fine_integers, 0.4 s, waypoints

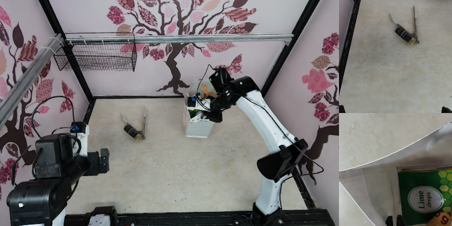R 356 -90 275, 20 40 -90, 98 -14 15, 5. L 148 308 359, 71 1 -70, 1 -100 0, 94. Camera -129 63 884, 64 -1 -76, -2 -100 0
35580,-9047,27538,-21618,-19434,-6316,532,14811,30758,35861,-28920,-67,-12138,9377

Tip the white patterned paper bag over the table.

35545,-9039,27157,-21622,-19389,-6160,0,14801,30748,35840,-28929,-60,-12124,9380
